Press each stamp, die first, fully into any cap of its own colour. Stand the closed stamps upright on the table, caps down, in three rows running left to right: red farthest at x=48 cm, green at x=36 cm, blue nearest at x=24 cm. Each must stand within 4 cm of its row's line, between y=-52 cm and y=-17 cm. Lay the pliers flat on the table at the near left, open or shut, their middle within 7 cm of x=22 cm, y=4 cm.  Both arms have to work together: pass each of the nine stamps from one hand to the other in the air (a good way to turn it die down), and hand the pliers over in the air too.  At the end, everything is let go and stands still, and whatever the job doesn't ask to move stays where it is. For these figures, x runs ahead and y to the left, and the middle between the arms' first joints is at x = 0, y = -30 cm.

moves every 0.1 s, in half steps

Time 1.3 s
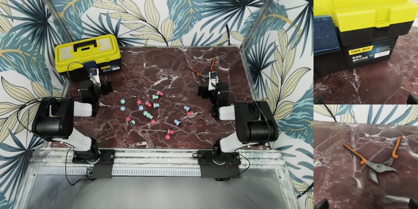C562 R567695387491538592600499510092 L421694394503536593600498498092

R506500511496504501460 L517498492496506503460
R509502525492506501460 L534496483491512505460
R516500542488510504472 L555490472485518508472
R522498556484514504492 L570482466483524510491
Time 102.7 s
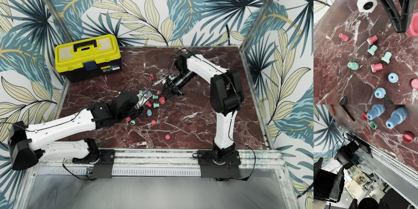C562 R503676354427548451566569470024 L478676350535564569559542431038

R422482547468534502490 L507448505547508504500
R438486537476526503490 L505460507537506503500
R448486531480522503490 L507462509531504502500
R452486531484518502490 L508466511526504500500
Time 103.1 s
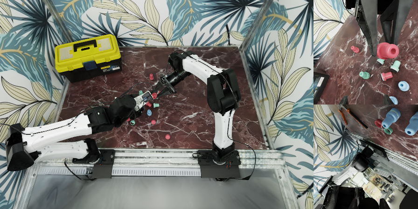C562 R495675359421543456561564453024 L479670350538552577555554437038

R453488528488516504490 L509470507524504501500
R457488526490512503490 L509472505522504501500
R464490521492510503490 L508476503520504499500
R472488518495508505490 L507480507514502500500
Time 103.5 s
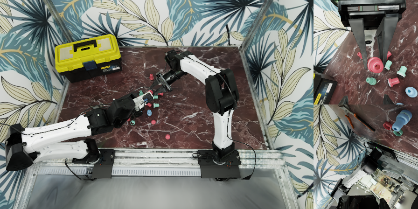C562 R490674362419541458558560445024 L480667351539545580553560440038

R476484513497506504490 L507484509512500498500
R477480511499504504490 L510486511508500499500
R477476509 L510488515508500499500
R479476509501502506490 L510492515
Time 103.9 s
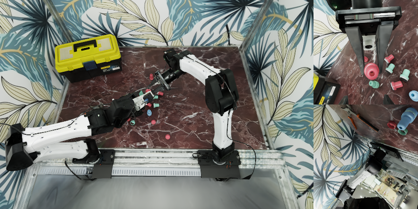C562 R488672363418540459557558442024 L481666352540542581552562442038

R483482506 L510492511
R487490506 L507492507
R488492504 L505492507
R490492503503498506490 L505492505
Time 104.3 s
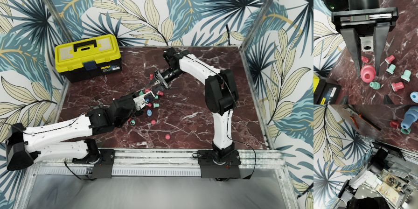C562 R488672363417539460556558441024 L481666352540542582552563442038

R490492501505498505490 L505492505
R490492501505498505490 L505494505
R492494501 L503494504
R494494503 L503494504
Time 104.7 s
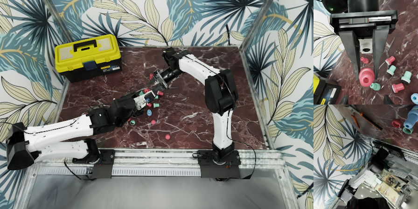C562 R487671363417539460556559442024 L482666353540541582552563443038

R496496503 L500494502
L500494502
L500494500
L500496500
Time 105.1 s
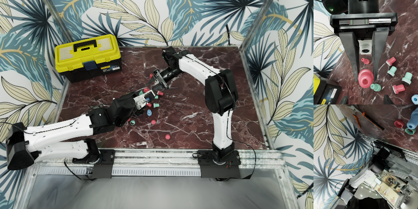C562 R487671364417538460555561443024 L482665353540540582553563443038

hold
hold
hold
R500500500 L506504511
L511508523
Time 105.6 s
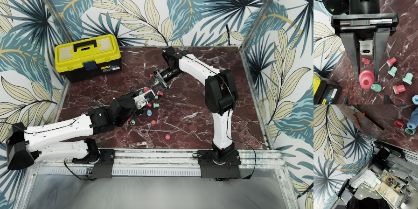C562 R487671364417538460555560443024 L482665354540540582553563444038

L516514532
L523514533
L524508525499506496500
L522500517501506494500
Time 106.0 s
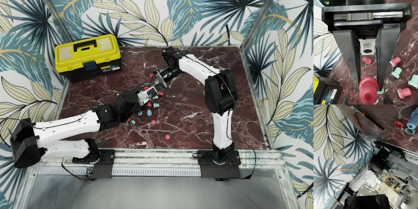C562 R487671364417538460555560443024 L483668360537542583553564444038

L519494508501506494500
L516494502501506496500
L512496498499506496500
L508498499
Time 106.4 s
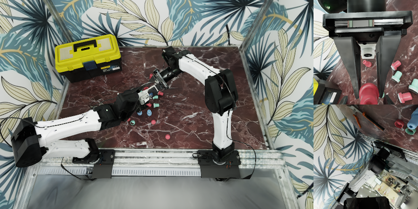C562 R486670364417538460555561443024 L484668360539541583553563444038

L508500499
L508500497
L506500497
L504500499
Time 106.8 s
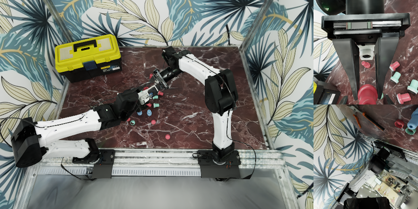C562 R486670364417538460555561443024 L485668360540541582553563443038

L504500499500502500462
L502500500500500500462
L500500500500500500484
L500500500500500500484
L500500500500498500484
R500500500502500500521
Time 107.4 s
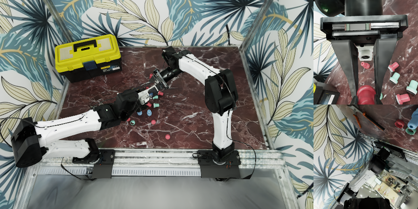C562 R486670364417538460555561443025 L485668360541541582553562442017

R500500500502500500521
R500500500502500500518
hold
R515498510 L493496493
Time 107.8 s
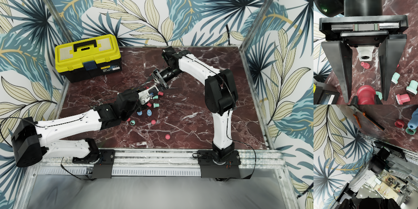C562 R486670364417538460555561443044 L485668360541541582553563442017

R529496520 L488492485
R546496524510496499500 L488492485
R561500520516494498500 L490494485
R563512504530486496500 L492500489
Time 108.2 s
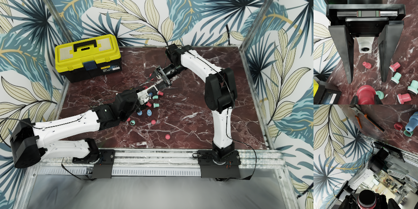C562 R491669367417539461555564446044 L484666360540540583554563444017

R555522489540480495500 L495504491
R546530482548474494500 L495504491
R542530480552472493500 L497504490
R542528480554472493500 L497502492
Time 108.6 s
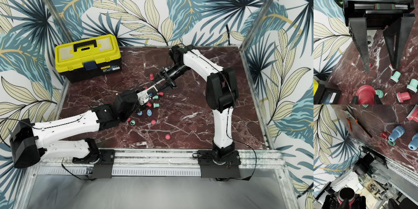C562 R496674366422548460562570465044 L484666359540540582553563443017

R540522483558470494500 L497504496
R534518485558468496500 L498504498
R531520490560468496500 L498504498
R525524493558466496500 L498504498
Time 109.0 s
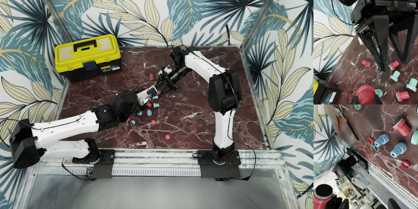C562 R500677364429559462566574491044 L484666359540541582554562443017

R524524495558464494500
R518524500558462496500 L501512494494502501490
R518524500558462494500 L504522487486502502490
R516522502556462495500 L508532481476502501490
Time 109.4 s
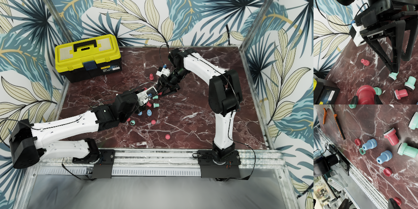C562 R501682363436569466567572519044 L483668358539543581554561442017

R517520506556460495500 L511536476470502502490
R513520510556460495500 L515536476468502500490
R513520510554460493500 L517540474466502501490
R510520513554458493500 L516546472464504501490
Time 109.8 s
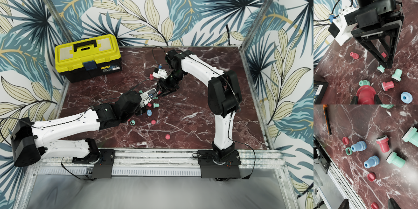C562 R501686363444577470563563546044 L484672354539554575554553434017

R508518515553458491500 L516546470462504501490
R507518519551458491500 L516544470462504501490
R505518522549458491500 L516544468462504501490
R503518526549456489500 L516544468462504501490
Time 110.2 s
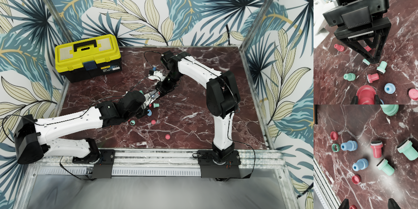C562 R500689364452585477553549569044 L486678351538565565554541427017

R500520528547456490500 L516544466462504501490
R496522533547456488500 L516544468462502501490
R491524540547456488500 L514542468462502501490
R488526544545454486500 L514542468462502499490
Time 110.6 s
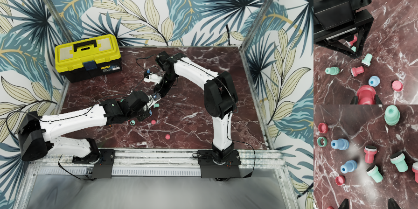C562 R498691367460590485538532587044 L487683346538575553554529421017

R486528546542454484500 L512542468462502499490
R484528547542454482500 L512542468462502499490
R484526547540454483500 L514542468462502501490
R484524545538456483500 L512540472464502501490
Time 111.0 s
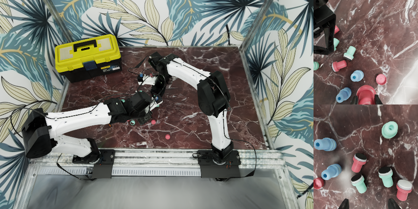C562 R494695371469595493519514597044 L489689341538583540553516416017

R486522544534462483500 L509538477466500501490
R491520540530468484500 L506532481470500500490
R498514531523478489500 L504522487478500501490
R499512524517482490500 L505518491484500500490
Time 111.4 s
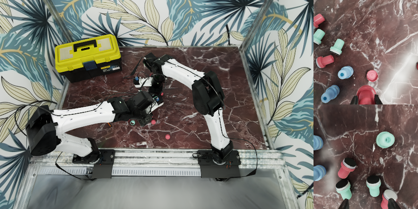C562 R492698375475597499505502600044 L489693339538587531553507416017

R499512522515486492500 L505518493488500500490
R495516523515486492500 L503520496490500499490
R496520519513486492500 L503524496490502501490
R495518521513486492500 L504526497490502501490
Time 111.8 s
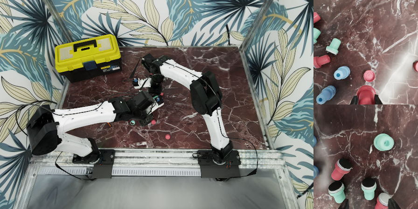C562 R491700376477597502499498600044 L490694338538588529553505415017

R495514521513488492500 L502528498490502501490
R496508519511492494500 L500524498492500501490
R500506514508494497500 L498520498492500501490
R502504514508496497500 L496520497492500501490
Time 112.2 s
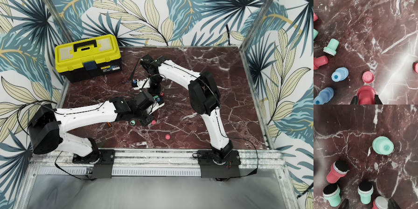C562 R490701377478598503495496600044 L491695338538588528553504415017

R504504514506498497500 L496520497492500503490
R504504514506498497500 L496520497492500503490
R504504512506498497500 L496518497494500503490
R504504512 L498512498
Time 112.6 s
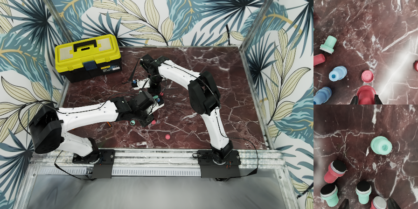C562 R490701378479598505494494600044 L490697337537589526553502415017

R503502508 L500504498
R503502506
hold
hold
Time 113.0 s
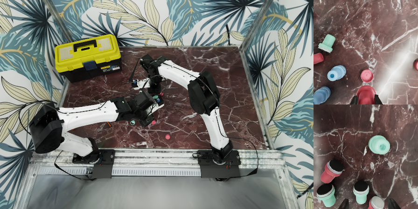C562 R490701378480598506494493600044 L490698337537589525553502415017

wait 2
L509518505503500496490
L517534508507500491490
R502508500498500498500 L519544508507500489490
R506518497496500497500 L521538509509500489490
